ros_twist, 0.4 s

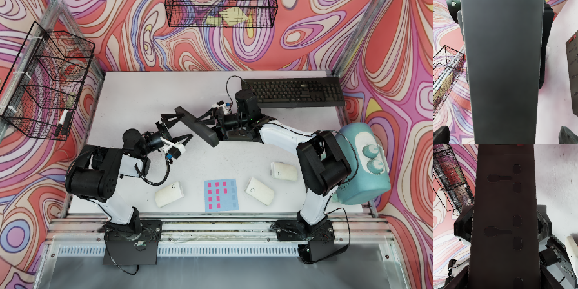R 313 61 201, -6 97 -22, -28 -23 -93, 56. L 325 117 187, 47 -88 7, -28 -22 -93, 92. Camera -142 -2 945, 46 1 -89, 0 -100 -1

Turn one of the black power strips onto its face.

right_twist: {linear: {x: -0.003, y: -0.001, z: -0.001}, angular: {x: -0.01, y: 0.01, z: 0.00}}
right_gripper: {position: 0.015}
left_twist: {linear: {x: 0.015, y: -0.028, z: 0.000}, angular: {x: 0.00, y: 0.00, z: 0.00}}
left_gripper: {position: 0.092}
